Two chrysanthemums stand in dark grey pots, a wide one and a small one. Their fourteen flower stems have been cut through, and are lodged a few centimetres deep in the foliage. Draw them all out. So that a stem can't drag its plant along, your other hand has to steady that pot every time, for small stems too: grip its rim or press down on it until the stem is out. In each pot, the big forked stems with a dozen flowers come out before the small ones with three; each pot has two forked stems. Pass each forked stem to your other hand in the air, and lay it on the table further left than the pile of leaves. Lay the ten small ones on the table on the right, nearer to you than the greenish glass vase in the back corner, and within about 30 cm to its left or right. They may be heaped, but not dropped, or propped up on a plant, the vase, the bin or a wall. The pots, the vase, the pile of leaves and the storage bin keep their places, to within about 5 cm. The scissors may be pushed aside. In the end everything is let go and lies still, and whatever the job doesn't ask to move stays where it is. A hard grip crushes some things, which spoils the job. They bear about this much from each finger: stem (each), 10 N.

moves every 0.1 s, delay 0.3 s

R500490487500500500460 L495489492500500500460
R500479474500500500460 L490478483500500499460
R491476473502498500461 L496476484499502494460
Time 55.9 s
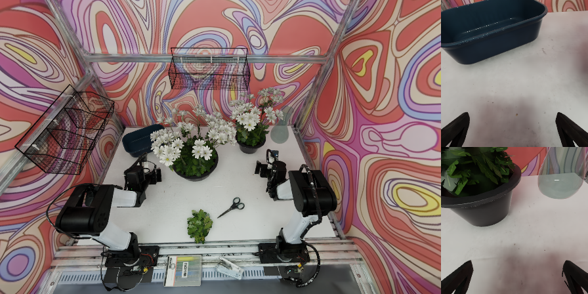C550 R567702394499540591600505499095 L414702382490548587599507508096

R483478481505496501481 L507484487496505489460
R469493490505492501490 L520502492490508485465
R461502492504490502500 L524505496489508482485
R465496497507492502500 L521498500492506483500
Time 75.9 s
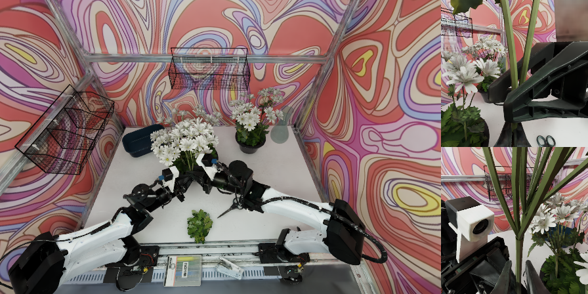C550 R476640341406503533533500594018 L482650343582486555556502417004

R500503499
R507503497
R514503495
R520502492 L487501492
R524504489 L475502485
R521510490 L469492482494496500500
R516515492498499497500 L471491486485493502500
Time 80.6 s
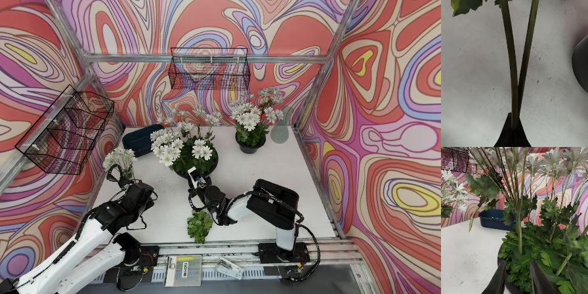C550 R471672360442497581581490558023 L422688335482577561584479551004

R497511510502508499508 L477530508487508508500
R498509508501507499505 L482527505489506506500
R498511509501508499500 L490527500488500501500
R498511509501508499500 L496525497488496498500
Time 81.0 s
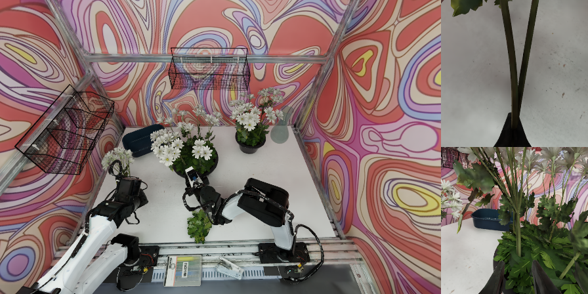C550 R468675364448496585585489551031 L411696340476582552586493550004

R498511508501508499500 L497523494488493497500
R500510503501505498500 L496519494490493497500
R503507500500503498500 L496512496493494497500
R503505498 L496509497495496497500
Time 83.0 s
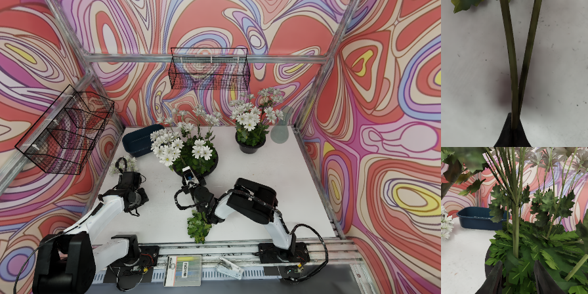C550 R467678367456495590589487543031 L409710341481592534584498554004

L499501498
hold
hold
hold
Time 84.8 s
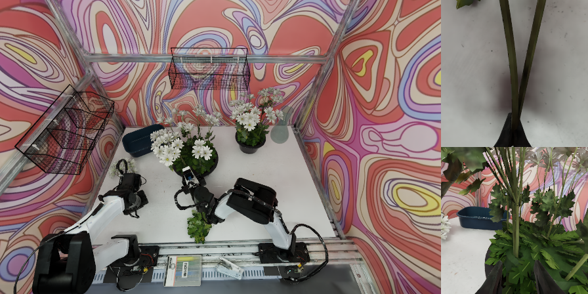C550 R467679367456495590589487543031 L409711339480593530584500554004

hold
hold
hold
L502485497
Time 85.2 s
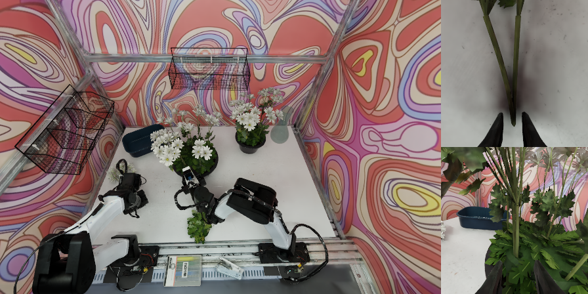C550 R467679367456495590589487543031 L408711339480593530584500555023

L504470495
L505462494
L507462497500501499500
L508470495499502498500
L514483504501505494484
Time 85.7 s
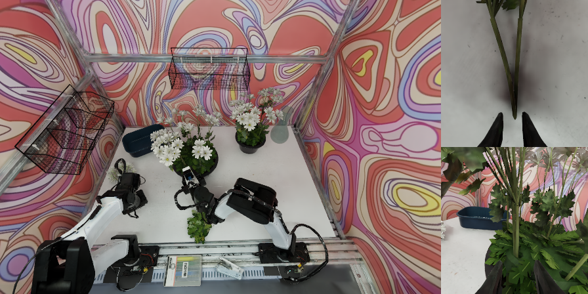C550 R467679367456495590589487543031 L409704339480592533584498555023

L521490516506508490484
L529493528510511485493
L534491537513514482500
L538489540515516480500
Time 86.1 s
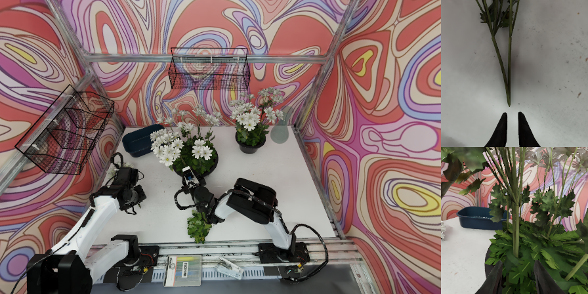C550 R467679367456495590589487543031 L411698340482592535584496554010

L539486541516516479500
L539483541517516478500
L537482541517516478500
L537481540517517478500
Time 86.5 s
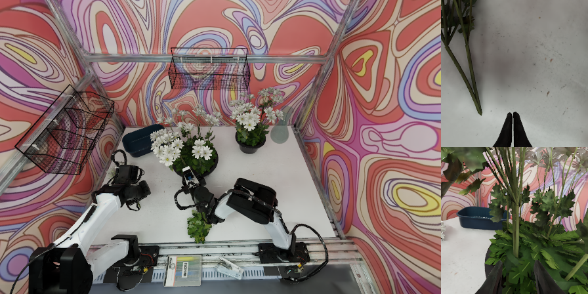C550 R467679367456495590589487543031 L419698348500589545587478544005

L538479540517518478500
R493499513501500499500 L540475539517518478500
R487499527501500498500 L541472539516518478500
R486499526 L533471532515514483500
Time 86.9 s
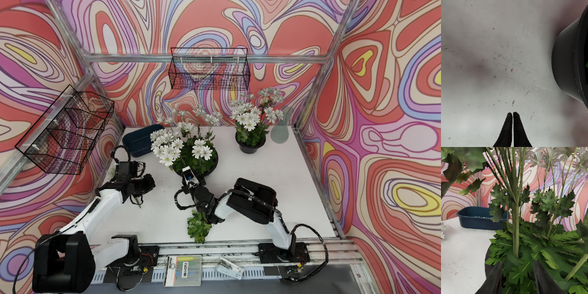C550 R467679367456495590589487543031 L429696359525580554584454528005

R492500521 L532468531514513484500
R495503511500499497500 L530468528513512485500
R494503507 L530471527512511486500
R493502506 L528474523511511487500
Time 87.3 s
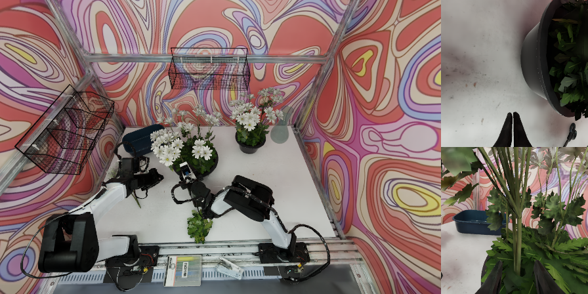C550 R464678374458494590590487541031 L437693367543570557578440515005

R495502505 L523476518509509490500
R496500504500499498485 L519481516508507492500
R497501503500499498485 L518484514507506493500
R498501503500500499492 L517489513506506494500
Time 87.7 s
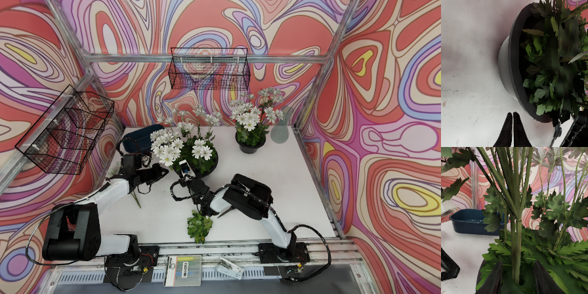C550 R462678376457494590590486542031 L443691373553562558573432507005

R498501504 L515491512506505495500
R498501504 L514491512506505495500
R499500504 L514491512506505495500
R499499504 L513491510506505496500
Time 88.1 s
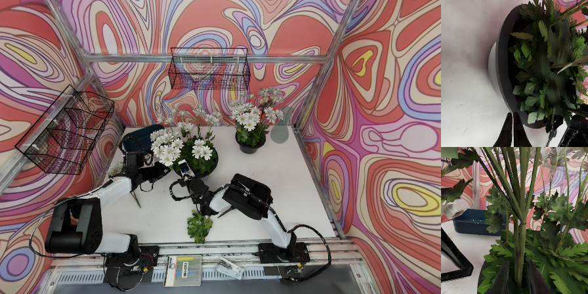C550 R462678376456494590589485542017 L445691375556560558571429505005

R500499504 L512490508505505496500
R500499503 L510489506505504497500
R500500503 L509489505504504497500
R499500502 L509490505504504497500
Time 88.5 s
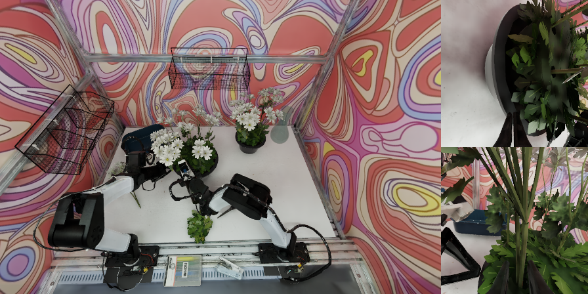C550 R461678376456494590589485542017 L447692377557558558570428503005

L508490505504504497500
L507491504504504497500
L505492504503503498500
L503494502
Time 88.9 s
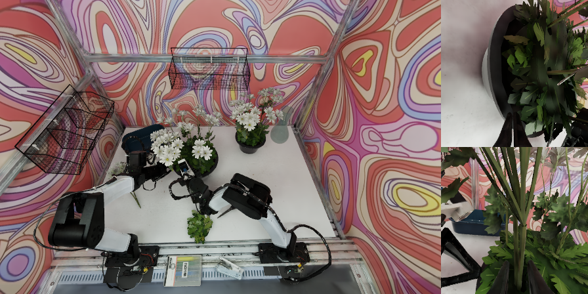C550 R461678377457494590590485542017 L448691377559557558569428501005

L501497501
hold
hold
hold
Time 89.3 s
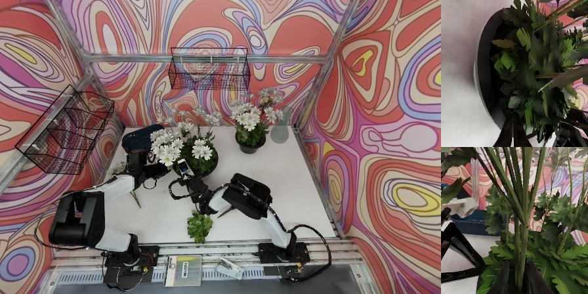C550 R461678377457494590589485542017 L449689378561554558567426498005

L499509500
L499516500
L499515499
L499517497
L499517495
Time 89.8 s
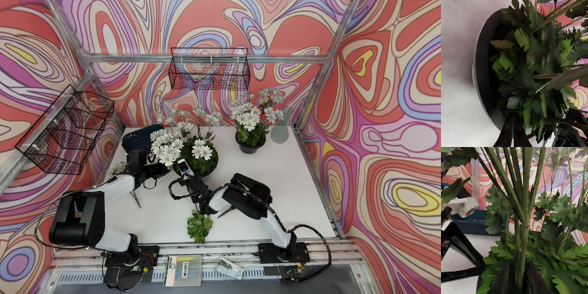C550 R461678377456494590589485542017 L449689379561553558567426497005

L499520493497500501500
L499520491494500501500
L499518490493500501500
L498518489492500501500
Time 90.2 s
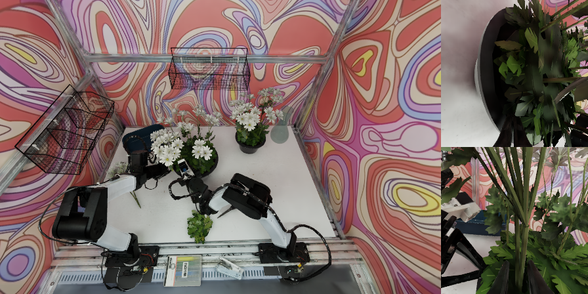C550 R461678377456494590589485542017 L449693379561553558567426497005

L498521488490500501500
L498523486488500502500
L497524486488499502500
R500500500500500500490 L497523486488499502500
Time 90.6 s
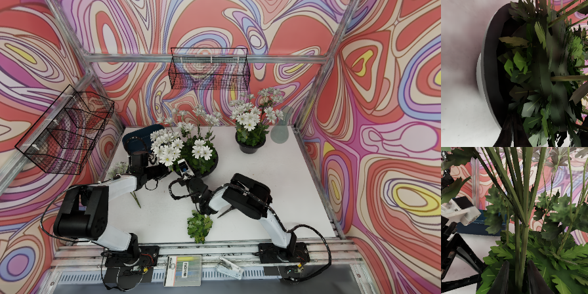C550 R461678377456494590589485542017 L449693379562553558567426497005

R500500500500500500490 L497523486489499502500
L497523486489499502500
L497523486489499502500
L497523486489499502500
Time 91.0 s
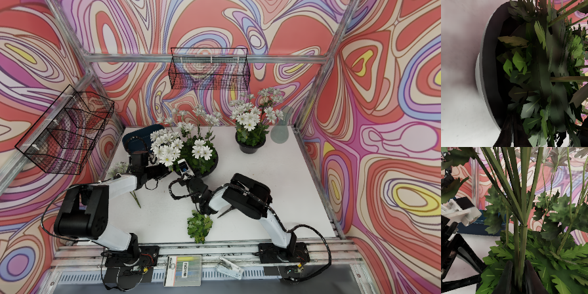C550 R461678377457494590589485542008 L450693379562554557567426497005

L497523486489499502500
L497523486489499502500
L497523486489499502500
L497523486489499502500
L496522486490498502500
L496522487490498502500
L496522487490498502500
L496522486490498502500
L496522486490498502500
R500494500 L496522486490498502500
R500488499 L496523486490498502500
R498472498 L496523486489498502500
R498455497 L496523486489498502500
R498450497 L496523486489498502500
R499446496502500504500 L496522486490498502500
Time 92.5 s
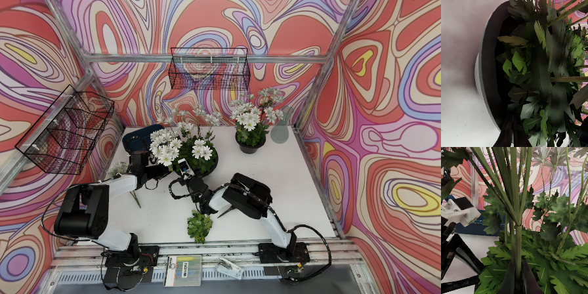C550 R461678377457495590589484542005 L450693379563554557567425497005

R499459495502500504500 L496522487490498502500
R501475495 L496522487490498502500
R501484496 L496522486490498502500
R501482496501500503500 L496522486490498502500
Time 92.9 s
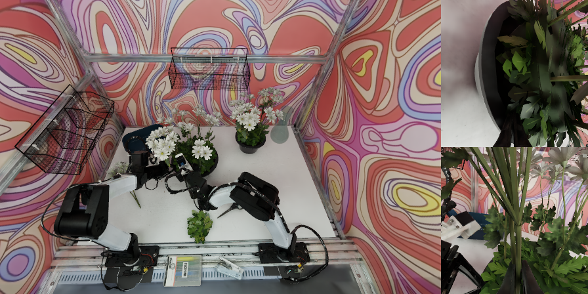C550 R461669377457496590589483542005 L450693379563554557567425497005

R502480496502500504500 L496523486490498502500
R502478496502500505500 L496523486489498502500
R502479497502500505500 L496523486489498502500
R502483498502500504500 L496523486489498502500
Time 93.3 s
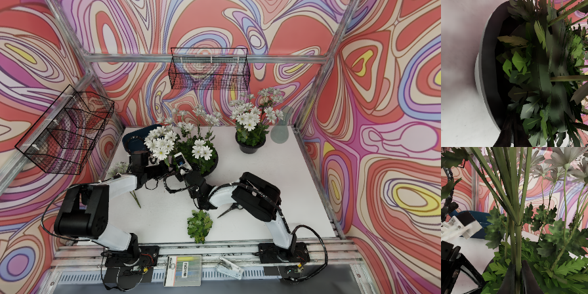C550 R460669377457499590589481542005 L450693379563554557567425497005

R501491499 L496522486490498502500
R500498500 L496522487490498502500
L496522487490498502500
L496522486490498502500
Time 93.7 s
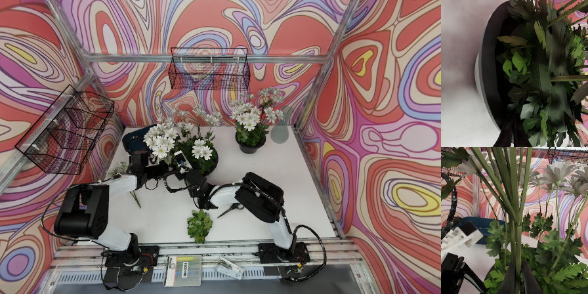C550 R460664376456496590589484543005 L450693379563554557567425497005

R501497488502497502500 L497509492495499501500
R502493477505493504500 L497495497500500500500
R503493467504489505500 L493488489503501500500
R503491465503486505500 L488481480507503501500
R502488469501485505500 L487477471515506501500
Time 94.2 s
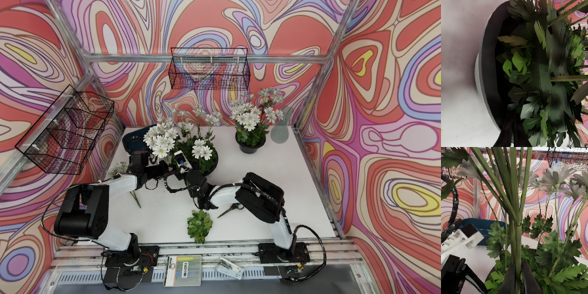C550 R460664375455494589589484543005 L450693379563554557567425497005

R502488472499484505500 L487476469522508501500
R502491476497484504500 L493477470525510501518
R502495478495483502500 L498474474528511502518
R501497480494482501500 L504467480531512503510
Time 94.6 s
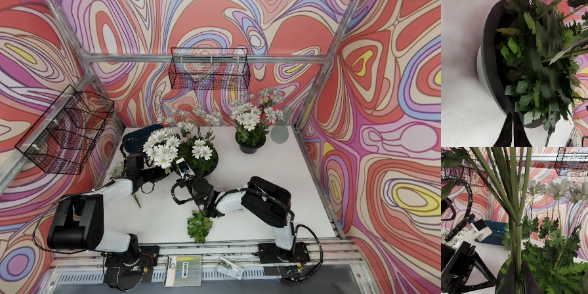C550 R462660364444490582583487555005 L446690371564551558567427490005

R502501482493482499500 L507462483532512503500
R502503484493482498500 L510461485532512503500
R503506487492482496500 L512462486531512504500
R503507488492482496500 L516461487530512504500
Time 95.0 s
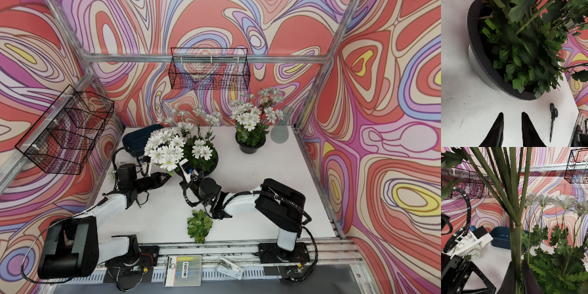C550 R463654358433488574575492566005 L446687363568541561567432471022

R503507487492482495500 L518461488530513505500
R503508486492482495500 L521460488529514506500
R503509485491482495500 L522461489529514506500
R501513489492486495500 L519462488529513505500
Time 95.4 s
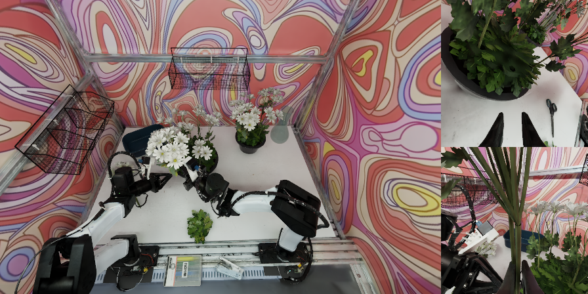C550 R464648354422489561562496579005 L451677359574528561565446446022

R500518493493491495500 L516460488531513503500
R499522496494495494500 L509462486532512500500
R500522498495497494500 L505466482532513498500
R501520500496498495500 L500474476531512495500
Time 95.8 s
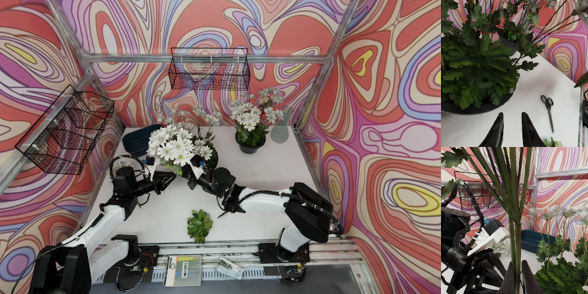C550 R465645351415490551552498586005 L456671355580521556559460430022

R501518501496499496500 L495478473531512492500
R501514502497500497500 L495478474531511490506
R501509501498500498500 L498475475531511490506
R500506501 L505471481527508493500
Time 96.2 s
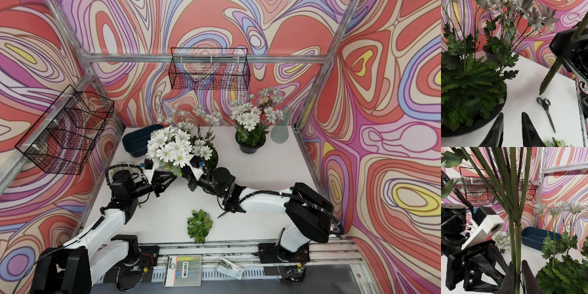C550 R465648350413494548548499587005 L458666351586507550550477417022

R500504501 L509467485524505495500
R500502501 L510467488521503497500
L510476493514501498500
L507483499509499498500
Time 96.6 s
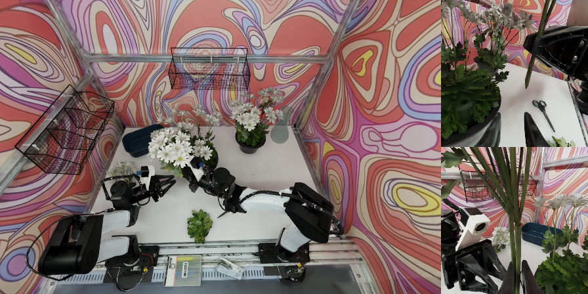C550 R465650350412497548548500588005 L458667348590493543542485410027

L506484503507498498500
L505484505507497498500
L505485506507496498500
L502488506506496498500
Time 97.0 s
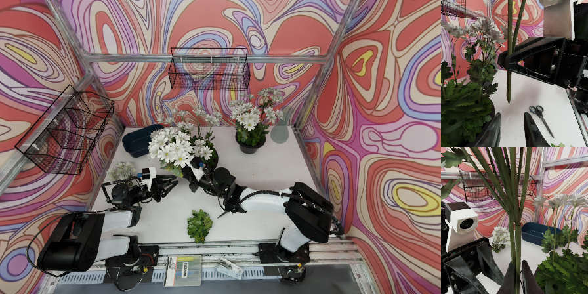C550 R465650350412497548548500588005 L462663345592489537537493407027

L499489505505496499500
L498489505505496499500
L498488504505497499500
L498488503506497498500
